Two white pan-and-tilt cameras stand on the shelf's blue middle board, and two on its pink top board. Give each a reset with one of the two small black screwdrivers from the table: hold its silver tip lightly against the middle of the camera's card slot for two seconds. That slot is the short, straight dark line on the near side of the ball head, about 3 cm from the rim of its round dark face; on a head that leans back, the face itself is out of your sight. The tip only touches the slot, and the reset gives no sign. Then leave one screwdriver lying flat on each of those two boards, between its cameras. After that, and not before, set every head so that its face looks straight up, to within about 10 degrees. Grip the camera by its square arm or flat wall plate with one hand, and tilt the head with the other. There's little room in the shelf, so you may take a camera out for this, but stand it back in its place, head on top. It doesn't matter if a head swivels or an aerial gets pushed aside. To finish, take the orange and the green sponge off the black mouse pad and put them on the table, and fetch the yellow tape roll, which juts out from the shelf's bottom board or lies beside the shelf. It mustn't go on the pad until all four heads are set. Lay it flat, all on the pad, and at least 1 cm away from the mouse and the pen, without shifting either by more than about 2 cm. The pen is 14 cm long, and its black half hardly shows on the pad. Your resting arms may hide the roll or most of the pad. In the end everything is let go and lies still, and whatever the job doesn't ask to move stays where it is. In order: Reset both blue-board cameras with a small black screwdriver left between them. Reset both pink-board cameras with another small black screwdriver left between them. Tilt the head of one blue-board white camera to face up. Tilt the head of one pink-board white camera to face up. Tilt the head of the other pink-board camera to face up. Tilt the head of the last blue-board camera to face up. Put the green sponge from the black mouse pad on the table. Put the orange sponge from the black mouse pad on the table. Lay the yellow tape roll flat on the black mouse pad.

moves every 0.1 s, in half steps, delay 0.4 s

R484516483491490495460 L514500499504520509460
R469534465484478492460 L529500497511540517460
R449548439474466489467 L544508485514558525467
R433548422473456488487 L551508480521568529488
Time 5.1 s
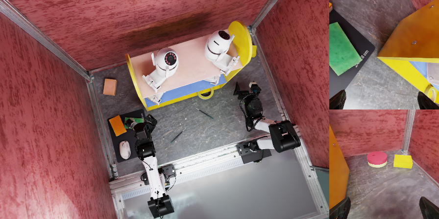C581 R617803341496520598600500504092 L469795280492576564551448569092

R418542403471448487493 L559510474523576533494
R412544388471442487500 L561512471525578534500
R405540380471438487500 L559512470527580535500
R406540378471438487500 L559512470527580535500
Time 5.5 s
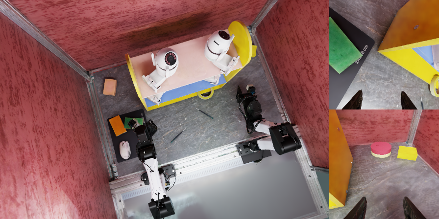C581 R614809335489529595599496513044 L473799277498576565563450559044

R404536382473438488500 L559514470527580535500
R408534384475440487500 L560516468527580535500
R418534394477446488500 L558518467527580535500
R430528406479452489500 L560520464527580535500
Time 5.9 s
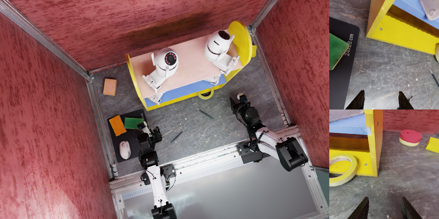C581 R601812319465540585591494541041 L482804270513572568585456529041

R442520426484462492500 L561522462525578534500
R448508441488466493500 L560524459523578533500
R451496456492472498500 L560524459521574529500
R454490467493476501500 L560524459518572525500
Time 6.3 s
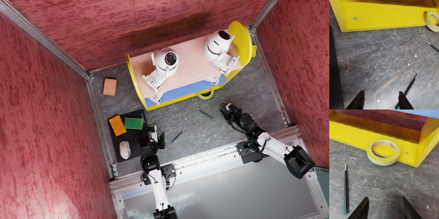C581 R586816302443550566574495568041 L491809264528568568595469493041

R460492472495482502500 L556522462516564522500
R466492475495484502500 L550520465514556516500
R473488483496488503500 L544514473511546513500
R479484493498492504500 L537512477511538510500
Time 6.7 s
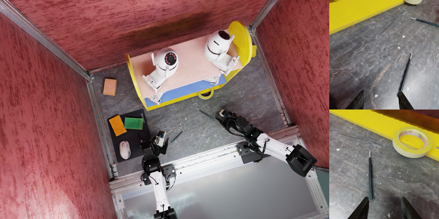C581 R580819292436557552561496579041 L498813258539568562590485459041

R481484497500494504500 L531508480508532506500
R483484498500496504500 L527506483505526503500
R483484498500496504500 L520502488504518502500
R484484501 L517500489503514499500
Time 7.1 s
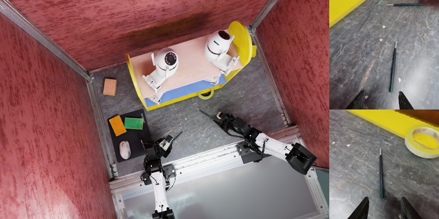C581 R577820289434559547556497583041 L504816254547569555578496438041

R487486500 L514500491501510498500
R491492500 L511500492500508496500
R496496498 L510500494500508496500
L510500494500506496500
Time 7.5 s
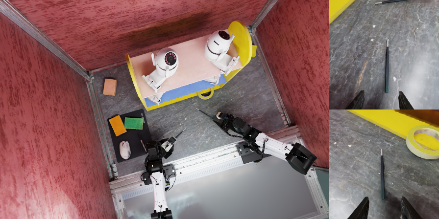C581 R576820289433559546555498583041 L507817252550569552572501430041

L510500494499506497500
L507500495
L505498498
hold
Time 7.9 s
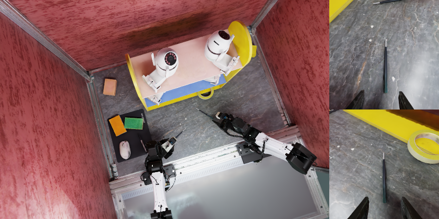C581 R575818289432558545554498584041 L507817252551569551570501429041

hold
hold
hold
R477490513509494509485 L501502528511498501485
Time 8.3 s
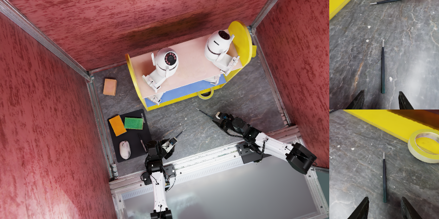C581 R575818288432558545554499584041 L508817251552569550569500428041

R457484525515490519485 L503504554521496502485
R455508530515490515492 L511524551518498500492
R458526532511490510500 L515536544512498502500
R472526528511494508500 L508538536510496503500
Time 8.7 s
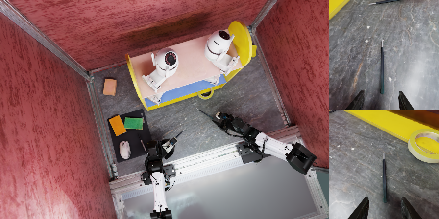C581 R575818288432558545554499584037 L509817251553569550568500427038

R478524525510496507500 L501534532510494503500
R488520514508496506500 L492528523507492504500
R499526506504498502500 L491528513504492505500
R503516504 L491516513504494505500
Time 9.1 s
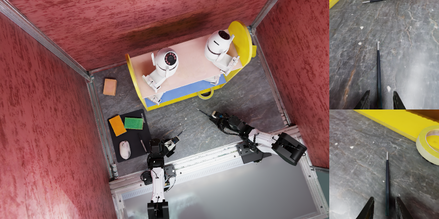C581 R570826290430559541551500586026 L513824253557568547565499424027

R504506502 L490510511504494505500
R506504501 L489508508502492505500
R507506499 L488508505500492504500
R510508498 L489508503500492504500
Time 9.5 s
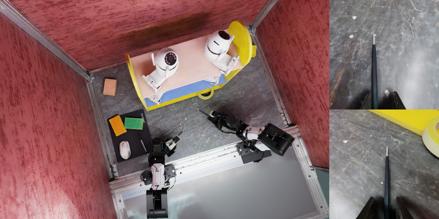C581 R568831292430559540550500587026 L514830254557569545565497424027

R510508498 L489508503500492504500
R510508498 L489508503498492504500
R508506497 L490506502497494505500
R506506497501500498474 L491506500495496504474
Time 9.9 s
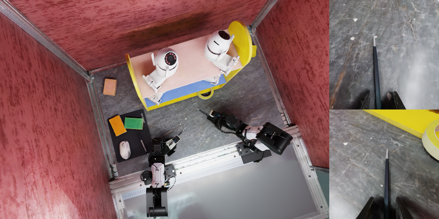C581 R568831292429557541550500587026 L514830254557568546564498424027

R504504497501500498474 L493506496496496503474
R504504497499500497490 L497506494495498502490
R503504499499500497494 L499506493496500500495
R503504499499500497494 L499506493496500500495
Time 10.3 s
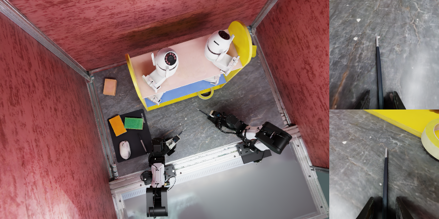C581 R569831292429557541549499587018 L513830255555568549566500425019

R503504499498500499494 L499506493496500500495
R503504499 L502506492
R503504499 L502506492
R503504499 L499506493
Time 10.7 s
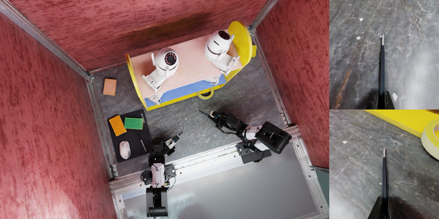C581 R569831292429557541549499587007 L513830256554568549567500426007

R503504499 L499506493
R501504498 L499506493
R501504498 L501504494
R501504498 L501504494
R501504498 L501504494
R501504498 L500502496
R501504498 L500502496
R504504497
R504504497
R504504497
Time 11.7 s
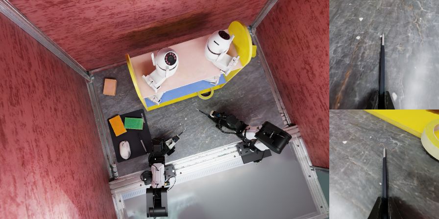C581 R569831292429557541549499587007 L513830256554568549567500426007

R504504497
R504482500499504506494 L508474497505500487495
R505462503501510516494 L516450495508502472495
R503428511501522537494 L507422499506486463495
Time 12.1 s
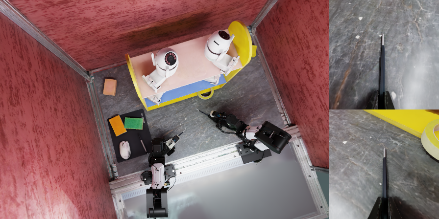C581 R569831292429557541549499587007 L512830255554568549567500426007

R492392528503534554494 L501390519510472455495
R468370540502542569494 L507346542517462455495
R451358546501548580494 L517320554520458454495
R443362540496550584494 L521292563522456453495
R445362541493552587494 L520282565524452454495
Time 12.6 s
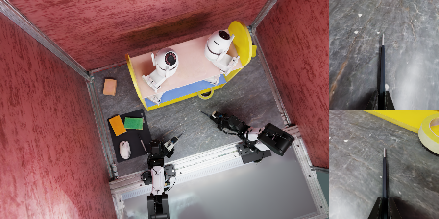C581 R572830291429556543553504585007 L512828252557566549571491430007

R445358544491554590494 L515280562524448454495
R447352545492554593494 L511272560530446452495
R451356542490554592494 L509260561533444450495
R455362538488554591494 L505250559537444447495
